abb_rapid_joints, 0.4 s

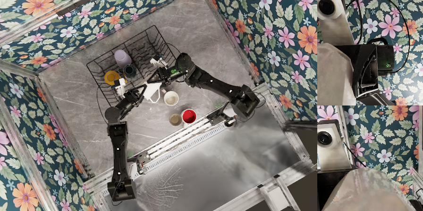R joints 25 92 58 29 -61 92, 326 0 275, 8 100 -5, -12 -4 -99, 79. L joints -20 78 53 27 54 -95, 312 40 330, 26 -97 -1, 6 1 100, 42. Camera 170 44 1216, 5 -2 -100, -48 -87 0
T_ROB_R: MoveAbsJ [24.6,92.2,57.5,29.4,-60.7,91.6], vmax, fine, tool0;
T_ROB_R: g_MoveTo 78.5;
T_ROB_L: MoveAbsJ [-20.1,78.0,53.3,26.5,54.1,-95.4], vmax, fine, tool0;
T_ROB_L: g_MoveTo 41.7;

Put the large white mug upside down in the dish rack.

T_ROB_R: MoveAbsJ [22.6,91.5,57.3,30.6,-62.5,91.6], vmax, fine, tool0;
T_ROB_R: g_MoveTo 37.0;
T_ROB_L: MoveAbsJ [-17.2,76.3,51.6,25.2,57.1,-95.8], vmax, fine, tool0;
T_ROB_L: g_MoveTo 42.2;
